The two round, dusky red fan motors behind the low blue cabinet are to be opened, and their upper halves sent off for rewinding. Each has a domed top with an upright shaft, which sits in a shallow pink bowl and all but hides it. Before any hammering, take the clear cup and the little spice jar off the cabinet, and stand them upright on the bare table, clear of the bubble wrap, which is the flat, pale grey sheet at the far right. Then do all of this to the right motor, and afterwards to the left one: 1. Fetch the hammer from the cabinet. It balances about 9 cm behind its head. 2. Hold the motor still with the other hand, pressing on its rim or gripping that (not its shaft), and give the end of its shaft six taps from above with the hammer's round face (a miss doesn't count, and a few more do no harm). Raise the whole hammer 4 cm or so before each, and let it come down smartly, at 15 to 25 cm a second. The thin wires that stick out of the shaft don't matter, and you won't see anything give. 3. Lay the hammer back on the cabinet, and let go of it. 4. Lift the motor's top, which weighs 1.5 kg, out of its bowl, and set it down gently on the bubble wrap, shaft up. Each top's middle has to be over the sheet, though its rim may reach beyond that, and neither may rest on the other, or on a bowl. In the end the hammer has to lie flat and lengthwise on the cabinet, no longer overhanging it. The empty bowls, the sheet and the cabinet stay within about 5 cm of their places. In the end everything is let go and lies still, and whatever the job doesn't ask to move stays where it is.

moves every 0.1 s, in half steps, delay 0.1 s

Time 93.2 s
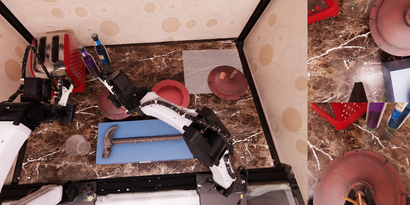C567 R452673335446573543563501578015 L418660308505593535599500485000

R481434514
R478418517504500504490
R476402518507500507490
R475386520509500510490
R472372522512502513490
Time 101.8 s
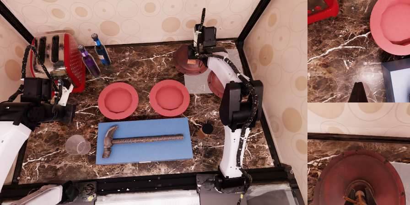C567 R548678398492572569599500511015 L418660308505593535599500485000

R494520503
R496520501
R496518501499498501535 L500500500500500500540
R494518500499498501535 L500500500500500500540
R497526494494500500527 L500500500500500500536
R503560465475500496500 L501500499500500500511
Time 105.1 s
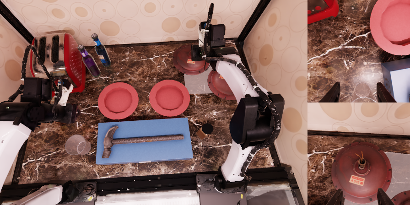C567 R548662384490573568599501513049 L418660308505593535599500485050

hold
hold
hold
hold
hold
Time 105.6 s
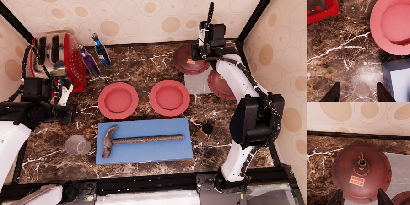C567 R548661384490572568599501513049 L418660308505593535599500485050

hold
hold
hold
hold
hold
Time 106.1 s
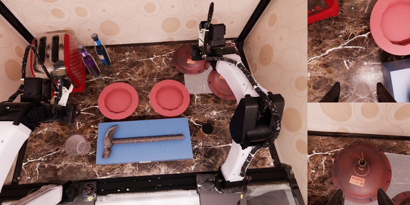C567 R548661384490572568599501513049 L418660308505593535599500485050

hold
hold
hold
hold
hold
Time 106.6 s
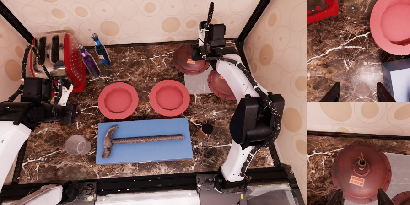C567 R548661384490572568599501513049 L418660308505593535599500485050

done
